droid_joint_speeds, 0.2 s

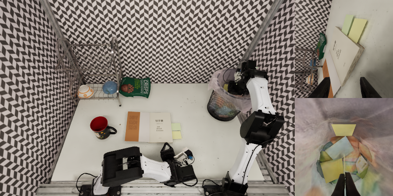R joints -14 122 125 -67 0 0, 489 -429 195, 42 -12 -90, -25 -97 2, 0. L joints -83 113 61 -20 -66 -1, 202 -36 63, 92 0 -40, -37 -34 -86, 45. Camera -115 69 877, 63 1 -77, 0 -100 -1

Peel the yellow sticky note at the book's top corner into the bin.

[-0.01, 0.00, 0.01, 0.00, 0.00, 0.00, 1.00, -0.01, 0.20, 0.16, 0.18, -0.07, 0.76, 0.50]
